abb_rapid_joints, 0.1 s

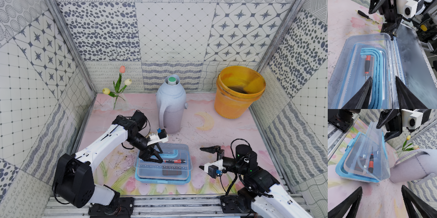R joints 26 26 17 -16 -34 -63, 162 -114 166, 39 85 -36, 73 -4 69, 76. L joints -27 80 62 -66 51 53, 163 80 186, -32 -73 -60, -91 5 41, 44. Camera -133 69 885, 63 -1 -77, -1 -100 0
T_ROB_R: MoveAbsJ [25.8,26.4,17.1,-16.2,-34.4,-63.5], vmax, fine, tool0;
T_ROB_R: g_MoveTo 75.8;
T_ROB_L: MoveAbsJ [-27.1,80.2,62.1,-65.7,51.2,53.0], vmax, fine, tool0;
T_ROB_L: g_MoveTo 44.1;

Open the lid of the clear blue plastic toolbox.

T_ROB_R: g_MoveTo 75.5;
T_ROB_L: MoveAbsJ [-25.8,83.3,65.0,-70.4,54.0,54.9], vmax, fine, tool0;
T_ROB_L: g_MoveTo 34.0;
